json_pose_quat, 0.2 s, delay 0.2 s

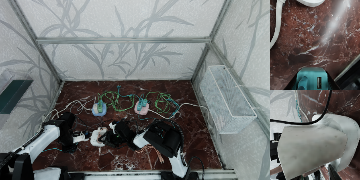R 197 126 60, 3 91 -42, -3 -42 -91, 47. L 163 296 56, -8 3 -100, -91 -42 6, 41. Camera -113 -64 902, 64 -1 -77, -1 -100 0
{"right": {"position": [0.197, 0.126, 0.060], "rotation": [0.540, -0.841, 0.021, -0.003], "gripper": 0.047}, "left": {"position": [0.163, 0.296, 0.056], "rotation": [0.009, 0.842, -0.538, -0.040], "gripper": 0.041}}

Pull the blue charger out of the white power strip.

{"right": {"position": [0.197, 0.123, 0.065], "rotation": [0.533, -0.846, 0.024, 0.001]}, "left": {"position": [0.158, 0.318, 0.036], "rotation": [-0.044, 0.850, -0.519, -0.080], "gripper": 0.026}}
